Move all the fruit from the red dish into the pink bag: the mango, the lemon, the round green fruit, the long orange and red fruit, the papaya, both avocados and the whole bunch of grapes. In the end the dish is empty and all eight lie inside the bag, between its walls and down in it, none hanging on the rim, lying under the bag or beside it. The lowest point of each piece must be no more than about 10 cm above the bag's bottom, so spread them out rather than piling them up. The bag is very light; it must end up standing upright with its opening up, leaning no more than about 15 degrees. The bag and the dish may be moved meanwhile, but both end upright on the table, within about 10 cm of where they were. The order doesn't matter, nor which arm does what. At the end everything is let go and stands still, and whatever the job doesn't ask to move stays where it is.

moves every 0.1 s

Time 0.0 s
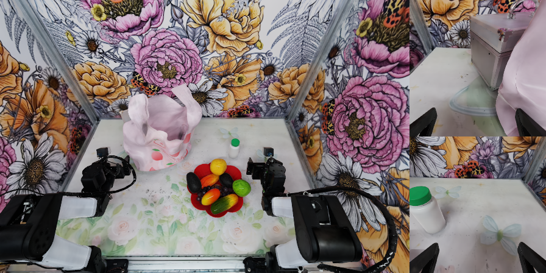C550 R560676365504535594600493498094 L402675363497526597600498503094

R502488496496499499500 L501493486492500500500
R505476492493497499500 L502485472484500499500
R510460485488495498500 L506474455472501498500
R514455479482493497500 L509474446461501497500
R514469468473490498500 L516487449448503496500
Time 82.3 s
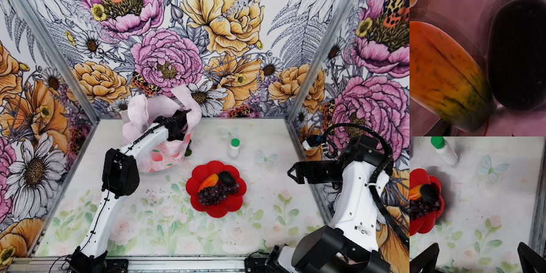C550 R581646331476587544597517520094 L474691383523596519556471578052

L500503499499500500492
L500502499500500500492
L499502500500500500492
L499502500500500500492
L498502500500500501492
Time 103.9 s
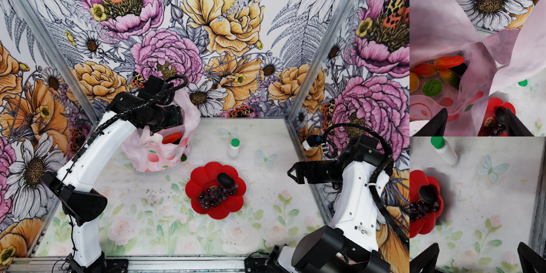C550 R581646331476587544597517520094 L470626370525577559595470499069

L531497456506550523500
L530497456506550522500
L530496458508550520500
L530496460509550519500
L532499464510551518500
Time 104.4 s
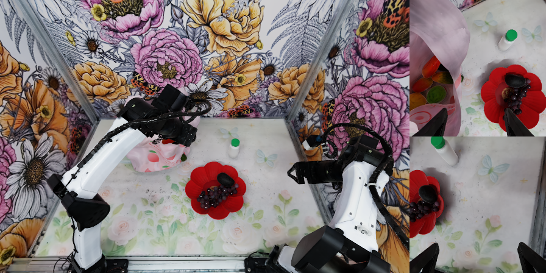C550 R581646331476587544597517520094 L481629358533582546585495448069

L532503467510551517500
L533515473511551516500
L533528477510551516500
L533541482510551516500
L535544487511551514500
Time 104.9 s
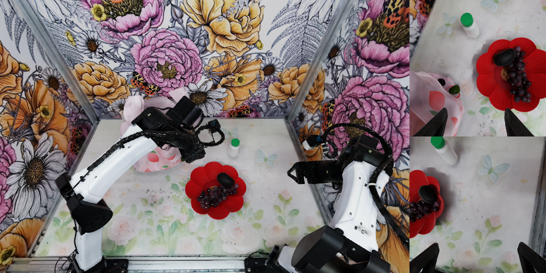C550 R581646331476587544597517520094 L492635348538586533540516410069

L537549492513551511500
L538552494513552510500
L537554495514552508500
L539552497515553506500
L536547497515550503500
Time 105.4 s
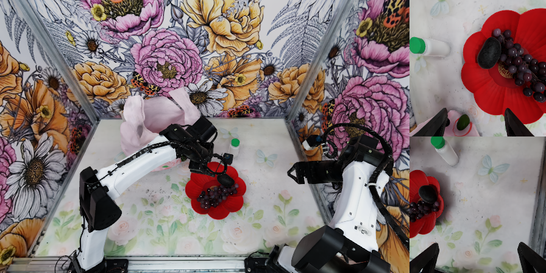C550 R581646331476587544597517520094 L504659347539590519474531408069

L535542498514547501500
L530534498513540500500
L526527498511534499500
L519517495507524498500
L513509494504516497500
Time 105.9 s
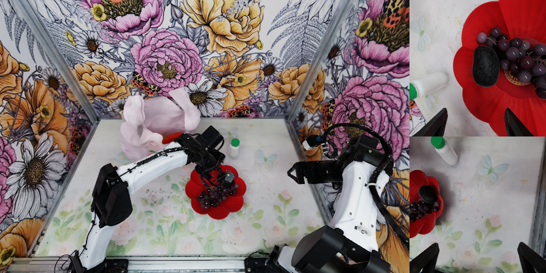C550 R581646331476587544597517520094 L512670348542589516440540431069

L508504493501510497500
L506503492499507498500
L505502491498506498500
L505502491498505498500
L504503492498504498500
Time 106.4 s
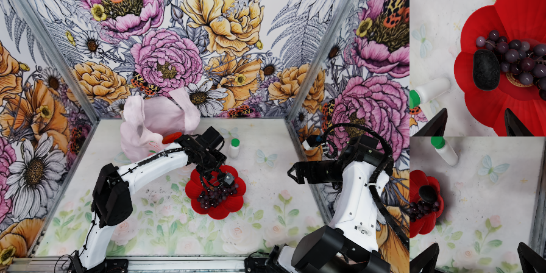C550 R581646331476587544597517520094 L513671348544589514437542435069

L502502494498502499500
L501499497
L501497499
L500497501
L500497501
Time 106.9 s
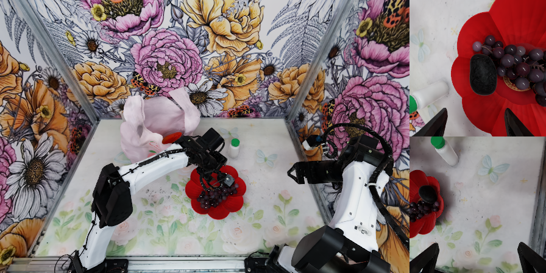C550 R581646331476587544597517520094 L514672346545589512436541435069

L500498501
L500497501
L500498501
L500497501
L500497501
L500498501
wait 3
L505516500498497500500
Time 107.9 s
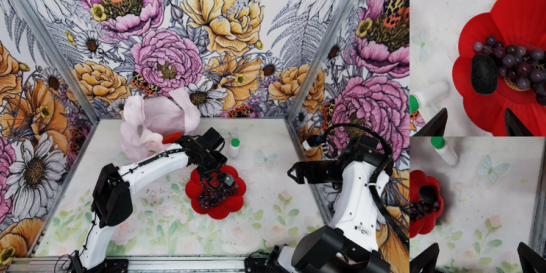C550 R581646331476587544597517520094 L514671346545588512436541435069

L512531500496494499500
L519546502496494499500
L522559502495494500500
L517554503496495501500
L512540503498496500500
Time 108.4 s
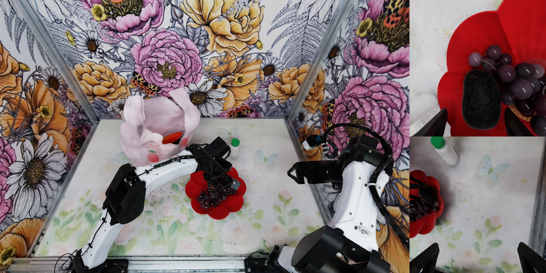C550 R581646331476587544597517520094 L520685347545589511440539430069

L507523504
L505518503
L502518502
L501519501
L500517501500499502495
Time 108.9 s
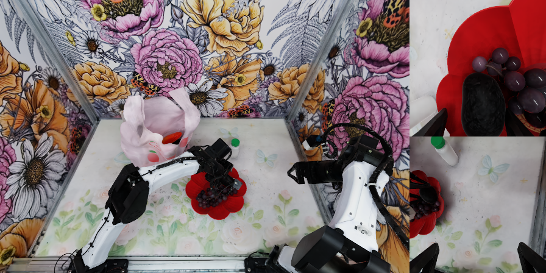C550 R581646331476587544597517520094 L522686347547588512442540429068

L500516501500499502495
L500516501500499502492
L499514501500499501492
L499512501500499501492
L498508501500499501492
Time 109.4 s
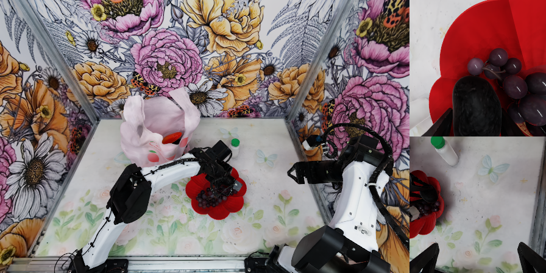C550 R581646331476587544597517520094 L522689347546588512442540429055

L499505501500500501492
L499503500500500501492
L498503500500500501492
L499502500500500501492
L499502500500500501495
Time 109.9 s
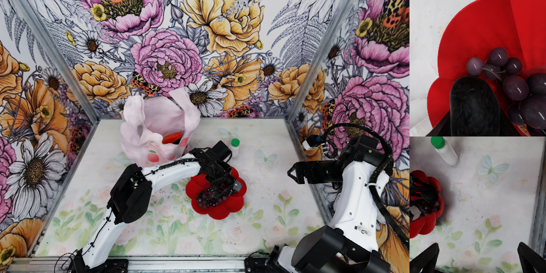C550 R581646331476587544597517520094 L522690348546588512442540429050

L499502500500500501495
L498489500499499500506
L497475500
L492451500497493499500
L488427500495487497500
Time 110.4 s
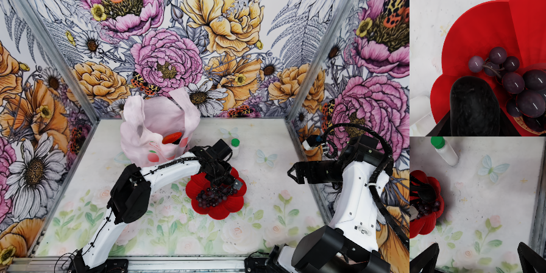C550 R581646331476587544597517520094 L522686347544589511443537427050

L481411500493478493500
L473400498491471491500
L464396498489465488500
L460397500488460486500
L456407500487458485500
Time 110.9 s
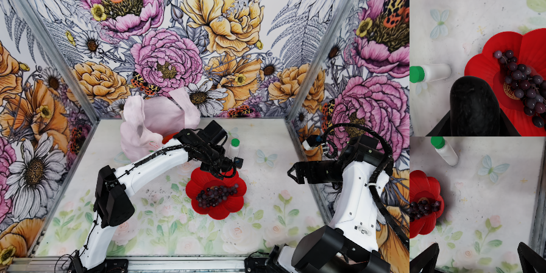C550 R581646331476587544597517520094 L513659348547587517477531408050

L455416499486456485500
L455423500485456484500
L455426501485456483500
L454428504486455481500
L452430506487455481500
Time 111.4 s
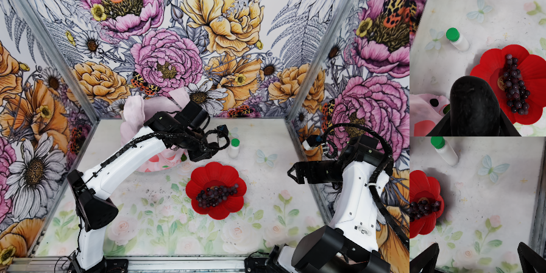C550 R581646331476587544597517520094 L499639350547584527532512406050

L450436509488455480500
L449440513489455480500
L448450517490455479500
L449455522491455479500
L451462525492456478500
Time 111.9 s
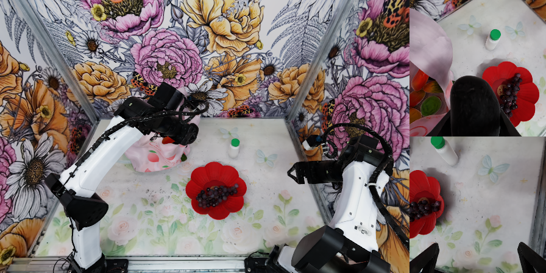C550 R581646331476587544597517520094 L482628359544580540578488438050

L453466528493456478500
L458468528496459478500
L463469528498462478500
L471470526501468480500
L475474523502473482500
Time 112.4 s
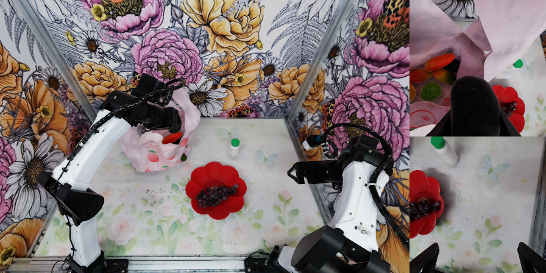C550 R581646331476587544597517520094 L469627370537577551593466483050

L484476514503482487500
L490478507504489492500
L494477502505494495500
L495478500506497496500
L495478500506498497500
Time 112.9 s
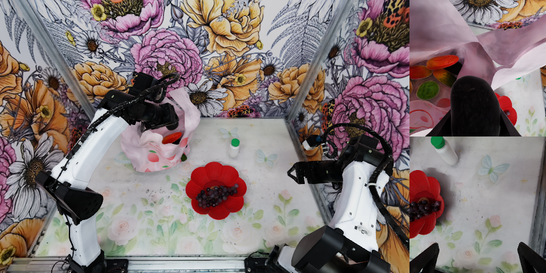C550 R581646331476587544597517520094 L467626373536576554592460495050

L495478500506499497500
L495479499505499497500
L495480498505499498500
L496481498505499498500
L497485498504500498500
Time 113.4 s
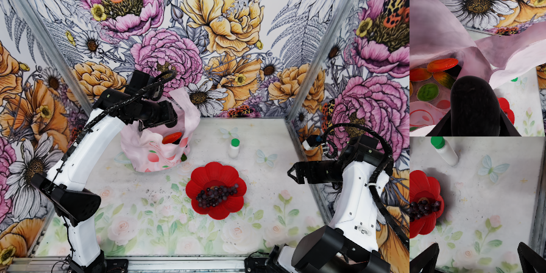C550 R581646331476587544597517520094 L466622373537573558591459495050

L499492500
hold
L501505502
L502506501
L502507501
L502506501
L502506501
L502506501
L501506501
L501506501
L501506501
L501506501
L501506501
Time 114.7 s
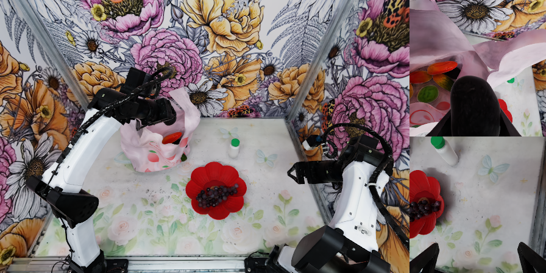C550 R581646331476587544597517520094 L465619373537571560590458494050

L501505501
L501504500
L500503500
hold
hold
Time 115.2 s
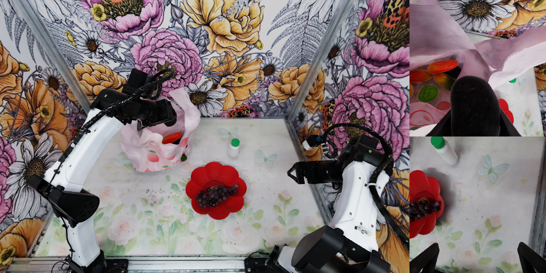C550 R581646331476587544597517520094 L465621373537572559591458495050

L500498499
L500498500
L492508509498495500500
L483518518495490499500
L476539525489484500500
L473557527483479500500
L482572515477479502500
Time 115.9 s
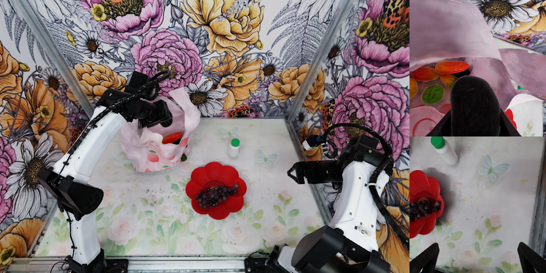C550 R581646331476587544597517520094 L459632381529578555590458512050

L490579502473479504500
L498580486471481506500
L502578476470481508500
L505571473473484509500
L507568471475487510500
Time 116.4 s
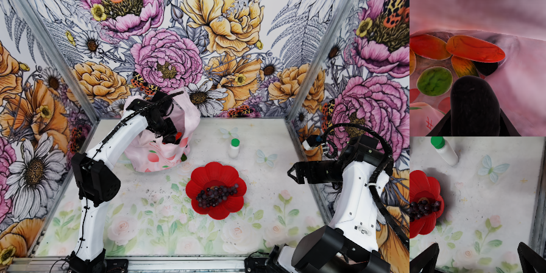C550 R581646331476587544597517520094 L460663379515594530586472542050

L504558477480491510500
L499550483485493509500
L495536488489495508500
L494525490492497507500
L495516492494498506500
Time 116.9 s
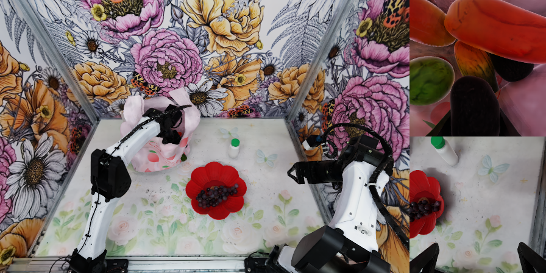C550 R581646331476587544597517520094 L462679376509598517585484550050

L495511492496498505500
L495508492497499505500
L495506492497499505500
L495504492497499505514
L495503492497499505511
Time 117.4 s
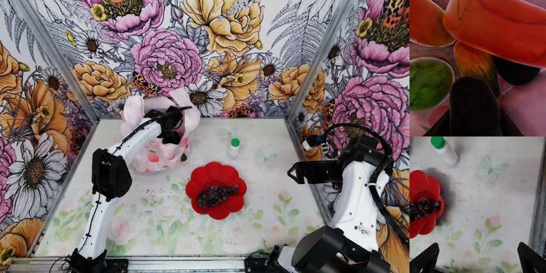C550 R581646331476587544597517520094 L462681376508598516585485551058

L495503492497499505506
L496503492497499504500
L496503492497499504500
L498503493497500503500
L499502495
